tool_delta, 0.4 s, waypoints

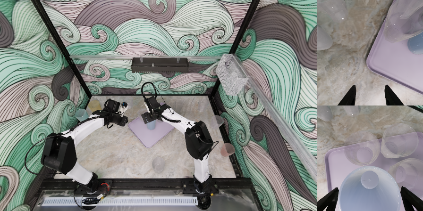R -55 738 535, -29 82 49, 87 0 50, 96. L -238 751 509, 21 85 48, 92 0 -39, 40. Camera 879, 0 76 65, 100 0 0

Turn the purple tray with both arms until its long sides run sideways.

R523544456501500498501 L489523497519497469499
